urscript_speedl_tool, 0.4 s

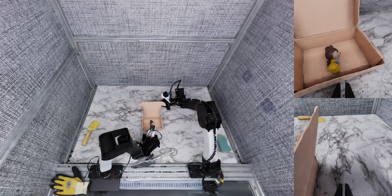R 96 774 579, -96 28 6, 7 1 100, 4. L 44 843 379, 25 41 88, 96 3 -28, 7. Camera 881, 1 77 64, 100 -1 0

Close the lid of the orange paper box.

speedl(in_tool([0.003, -0.089, -0.010, 0.01, -0.15, 0.02]), a=5) # right
rq_move(246) # right
speedl(in_tool([0.001, -0.008, 0.003, 0.01, 0.00, -0.02]), a=5) # left
rq_move(237) # left
